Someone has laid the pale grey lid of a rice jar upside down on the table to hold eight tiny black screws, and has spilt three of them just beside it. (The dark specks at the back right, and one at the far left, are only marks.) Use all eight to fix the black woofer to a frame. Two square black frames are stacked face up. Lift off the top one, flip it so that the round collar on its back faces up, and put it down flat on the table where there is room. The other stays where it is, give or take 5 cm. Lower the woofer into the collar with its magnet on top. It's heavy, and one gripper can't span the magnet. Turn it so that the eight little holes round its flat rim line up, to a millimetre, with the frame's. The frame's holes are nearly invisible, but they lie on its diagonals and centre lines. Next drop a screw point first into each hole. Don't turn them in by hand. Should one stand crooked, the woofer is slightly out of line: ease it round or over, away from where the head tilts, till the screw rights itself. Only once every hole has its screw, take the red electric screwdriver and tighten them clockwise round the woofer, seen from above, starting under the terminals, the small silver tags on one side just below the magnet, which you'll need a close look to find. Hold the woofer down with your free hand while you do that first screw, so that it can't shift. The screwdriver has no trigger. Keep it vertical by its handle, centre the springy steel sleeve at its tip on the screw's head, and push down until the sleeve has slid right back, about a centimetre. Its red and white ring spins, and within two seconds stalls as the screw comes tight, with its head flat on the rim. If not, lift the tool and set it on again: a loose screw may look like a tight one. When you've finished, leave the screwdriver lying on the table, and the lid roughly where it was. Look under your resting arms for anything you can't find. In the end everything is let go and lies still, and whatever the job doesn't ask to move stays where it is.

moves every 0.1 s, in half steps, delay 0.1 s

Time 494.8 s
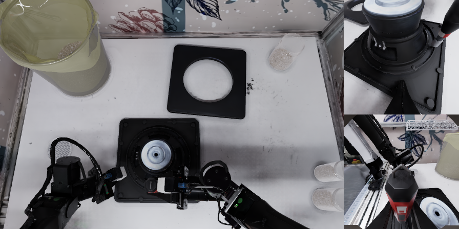C572 R480669257402520505505502600032 L458707266570565530538501408000

R503510500 L485532475484496512500
R504508502 L485532475484496512500
R503506500 L485532475483496511500
R503504500 L485532475483496511500
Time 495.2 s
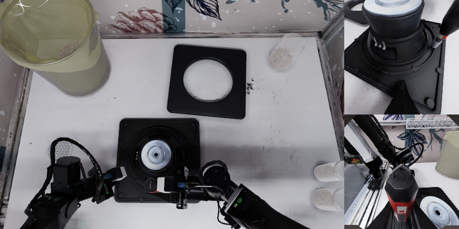C572 R480670257402521505505503600032 L458707266570565530538501408000

L485532475484496512500
L485532475484496512500
L485532475483496511500
R499506501 L485532475483496511500
R497510503497500497490 L485532475484496512500
R496514504 L485530475484496512500
R496514504497500497490 L485532475483496511500
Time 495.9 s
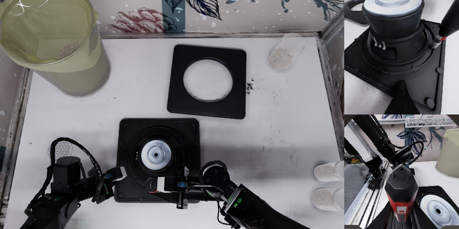C572 R480671257403522505506504600032 L458707266570565530538501408000

R500526503495500491490 L485532475483496511500
R503536500492502488490 L485532475483496511500
R504540499491502487490 L485532475484496512500
R507550499489502485490 L485532475484496512500
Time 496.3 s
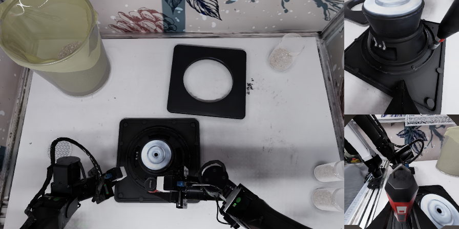C572 R480672257403522505506504600032 L458707266570565530538501408000

R507554496488500484490 L485532475483496511500
R510558493487500482490 L485532475483496511500
R510556493488500484490 L485532475484496512500
R513556493488502484490 L485532475484496512500
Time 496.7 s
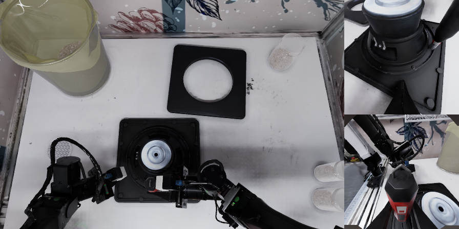C572 R480674257403524505506505600032 L458707266570565530538501408000

R514562492487502482490 L485532475484496512500
R516566491484502480490 L485532475483496511500
R516568491484502480490 L485532475483496511500
R516566491482502478490 L485532475483496511500
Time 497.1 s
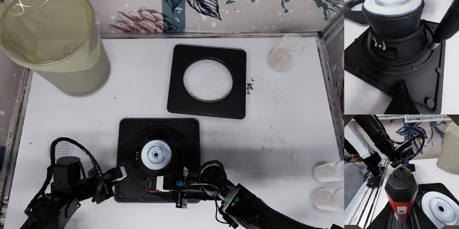C572 R480675257403523505506505600032 L458707266570565530538501408000

R516566491482502478490 L485532475484496512500
R516566491482502478490 L485532475484496512500
R500500500500500500490 L485532475483496511500
L485532475483496511500
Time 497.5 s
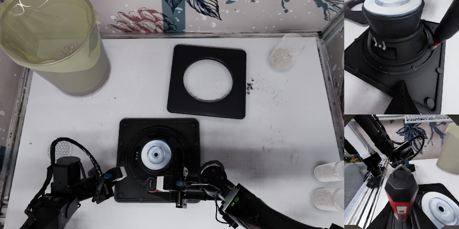C572 R480675257403523505506505600032 L458707266570565530538501408000

L485532475484496512500
L485532475484496512500
R496470501508498509490 L485532475484496512500
R491440502515498519490 L485532475483496511500
R488408505523496528490 L485532475483496511500
R484380506530496538490 L485532475484496512500
R484380506530496538490 L485532475484496512500
R486382508528496537490 L485532475484496512500
R486386508527498535490 L485532475483496511500
R486388508528498534490 L485532475483496511500
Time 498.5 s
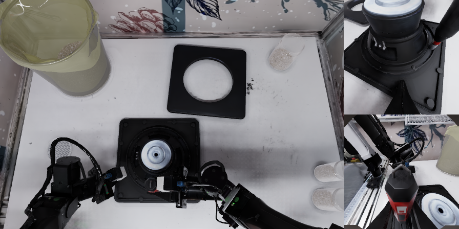C572 R480674257402521505506504600032 L458707266570565530538501408000

R490400507520498525490 L485532475484496512500
R493408507515500519490 L485532475484496512500
R494426505511500512490 L485532475484496512500
R499466501 L485532475483496511500
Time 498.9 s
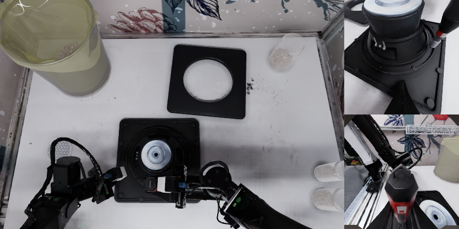C572 R479665258401514506506499600032 L458707266570565530538501408000

R500504500493500490490 L485532475483496511500
R501514499491500487490 L485532475484496512500
R503510500489502485490 L485532475484496512500
R503504500491502487490 L485532475483496511500
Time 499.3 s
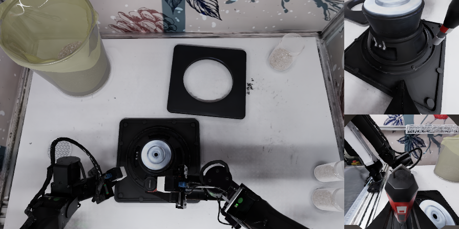C572 R480667257402520505506503600032 L458707266570565530538501408000

R501496501495502491490 L485532475483496511500
R499490501 L485532475484496512500
R499488501 L485532475484496512500
R496484501 L485530475484496512500
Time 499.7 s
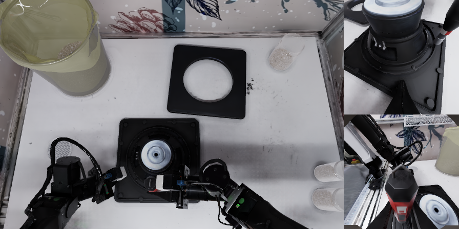C572 R481669257403525506507506600032 L458707266570565530538501408000

R496478501 L485532475483496511500
R494478503 L485532475483496511500
R496478501 L485532475483496511500
R496486501 L485532475484496512500
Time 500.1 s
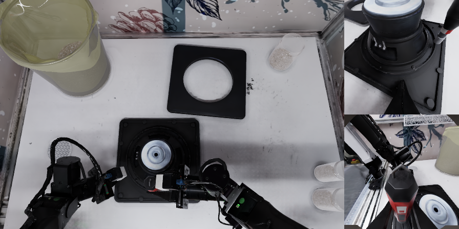C572 R480667258403524506508505600032 L458707266570565530538501408000

R499496499 L485532475484496512500
L485532475483496511500
L485532475483496511500
L485532475484496512500
L485532475484496512500
L493510487491498505500
L500490497497500500500
L485472495
L469450493496500498500
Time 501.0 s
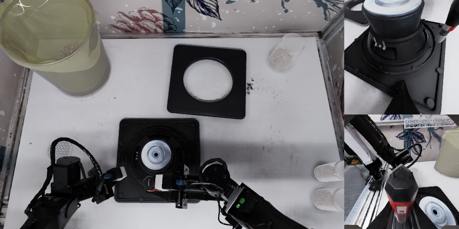C572 R480666258403523506507505600032 L458707266570565529538500408000

R477490502503500503490 L447442492502502490500
R456476505507498507490 L438438489506506480500
R456478508507498507490 L461456479505512479500
R451484518505502506490 L470458471508518473500
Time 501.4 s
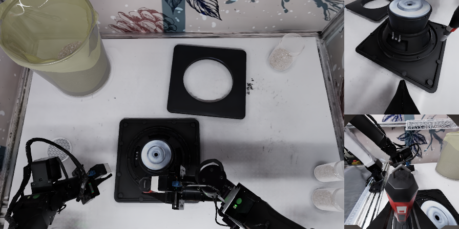C572 R477664257402522504505503600032 L447702267568566533546498411000

R454490524505504506490 L469454472514520468500
R454492524503502506490 L462452483515514469500
R455496528503502506490 L485454489519514477500
R459502530 L509458489520514484500
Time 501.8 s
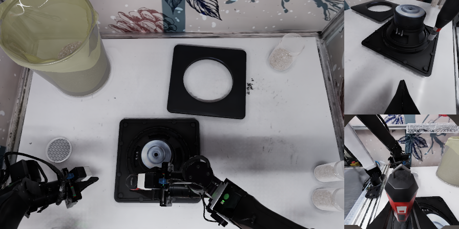C572 R469662259402520504505501600032 L438699263575558531542493410000

R461506528 L517466495516510488500
R472514520 L511470503512504489500
R482518513 L508474506509502489500
R488520508 L507474507509500489500
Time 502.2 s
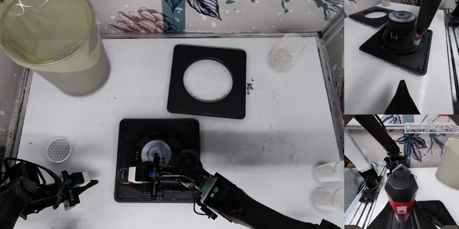C572 R465664262402520505505501600032 L440698262578555529537496407000

R493520507 L505478509507500490500
R494522505 L501484507506498495500
R496526504 L500492506
R497530503 L499496501
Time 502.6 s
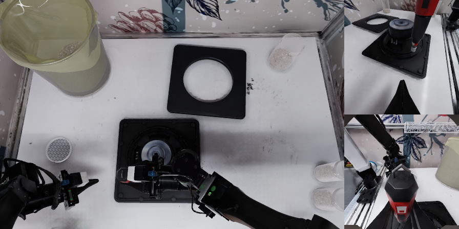C572 R464665263402518505505500600032 L441695263580551531537497407000

R500530500
R503526500
R504524499
R504526499
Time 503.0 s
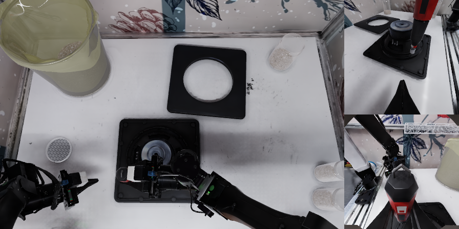C572 R464665263402517505505499600032 L440695263580551531537498407000

R504528499
R504528499
R503524500
R500514500
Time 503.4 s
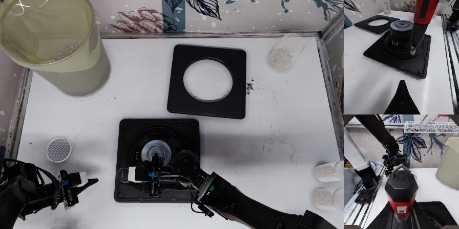C572 R464668263402518505505501600032 L440695263580551531538498407000

hold
hold
hold
hold
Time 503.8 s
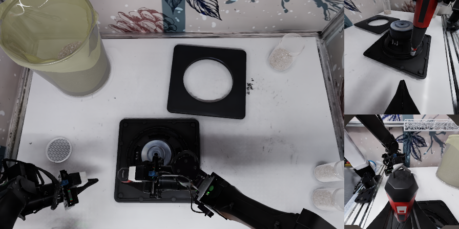C572 R464668263402518505506501600032 L440695263580551531538498407000

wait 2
R501506501
R504508504499502499490
R504510504
R501510504499502499490
R500508506499500499490
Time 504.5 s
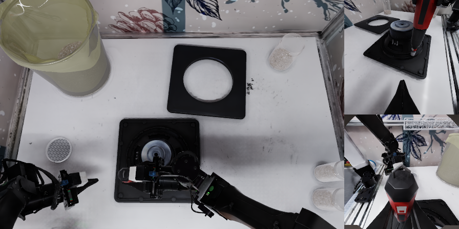C572 R464670263402519506506501600032 L440695263580551531538498407000

R500508506
R500504506
R500500506
R500496506
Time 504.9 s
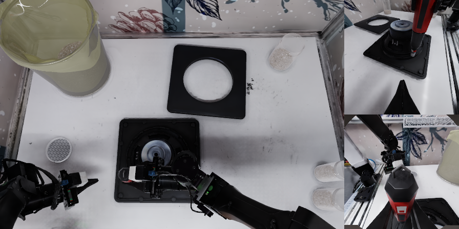C572 R464671263402520506506502600032 L440695263580551531538498407000

R501494507
R501494507
R501494507
R498494504
R499494501
R499494501
R499494501
R499494501
R499494501
R499494501
R499494501
R499496501
R499496501
R499496501
R499496501
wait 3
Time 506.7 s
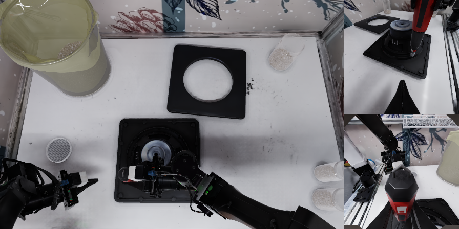C572 R464671264402519506506502600032 L440695263580551531538498407000

hold
R500504500500500497490
R500508503
R498512504499502496490
R498518504
R503538500493502490490
R506552497489502485490
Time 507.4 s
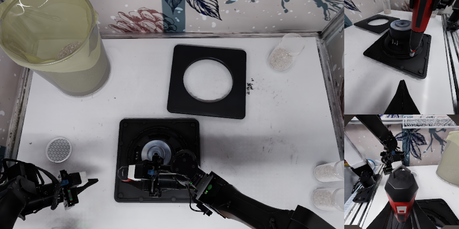C572 R463672264402520506506502600032 L440695263580551531538498407000

R507550496489502485490
R512554495491502484490
R513562493488502481490
R514570492487502480490
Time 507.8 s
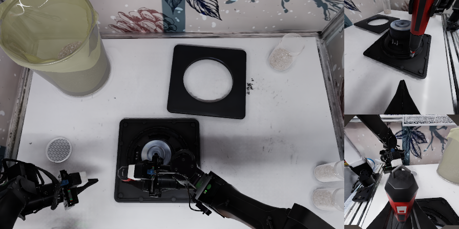C572 R463672264402520506506502600032 L440695263580551531538498407000

R516576494485502478490
R517578492485504478490
R519576491485504478490
R520576489484504477490
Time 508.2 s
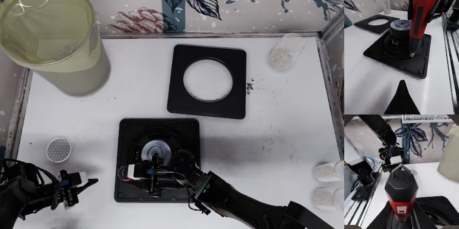C572 R463675264403522506507503600032 L440695263580551531538498407000

R522580488484504477490
R522580488483504475490
R522582488484504474490
R500500500500500500490
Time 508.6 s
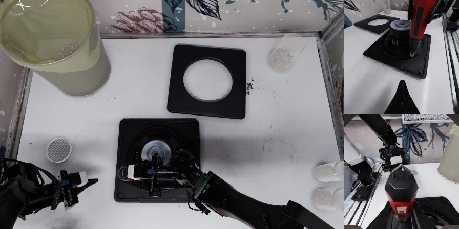C572 R463675264402521505506503600032 L440695263580551531538498407000

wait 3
R504518499497502494490
R507530499493502490490
R509540498492502488490
R510548496489502485490
R513552496489502483490
R513558496488504481490
R514564495487504480490
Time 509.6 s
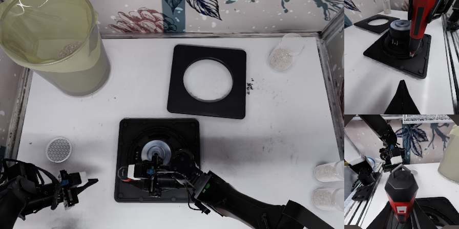C572 R463675264402521505505503600032 L440695263580551531538498407000

R517570495485504478490
R519576494484504477490
R519576494484504477490
R517576492483504475490
R517576492483504475490
R517576492483504475490
